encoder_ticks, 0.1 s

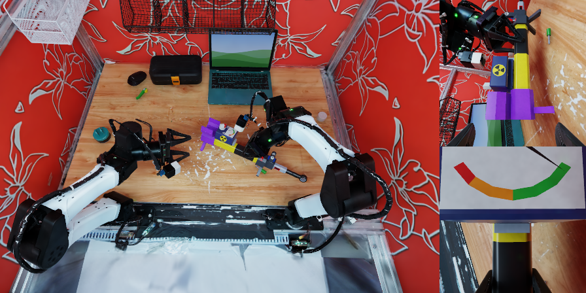R joints 19 82 58 -57 -36 -37, 213 -126 122, -8 60 -79, 84 -39 -38, 33. L joints -21 55 20 12 51 92, 203 83 169, 26 -93 -24, -33 15 -93, 77. Camera -154 -33 869, 46 0 -89, 2 -100 1
2266,2983,2707,1401,1635,1623,33,1813,2674,2280,2187,2626,3090,77

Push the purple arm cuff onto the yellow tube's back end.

2315,2939,2675,1553,1744,1860,21,1811,2673,2282,2179,2623,3091,76
